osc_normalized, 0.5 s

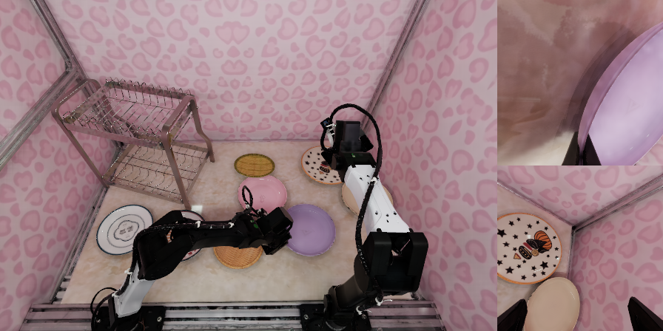R 451 -384 272, 74 -42 -53, 8 -73 68, 94. L 232 -177 25, 23 -51 -83, 35 -75 56, 6. Camera -130 -52 873, 64 0 -77, -1 -100 -1

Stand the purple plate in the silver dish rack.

[0.000, 0.000, 0.000, 0.000, 0.000, 0.000, -1.00, 0.001, 0.006, 0.181, 0.000, 0.000, 0.000, 1.00]
